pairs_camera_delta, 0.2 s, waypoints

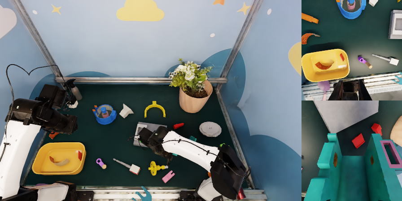R 111 224 804, 42 21 88, 33 -94 7, 74. L -333 114 681, 4 36 93, 99 11 -8, 25. Camera 898, 0 -63 -77

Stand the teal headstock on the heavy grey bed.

R: position x=-21 y=-37 z=-11 rotation rx=+14.4 ry=-2.7 rz=+11.3 grip=-41 | L: position x=+0 y=+0 z=+0 rotation rx=-0.1 ry=+0.0 rz=+0.0 grip=+1
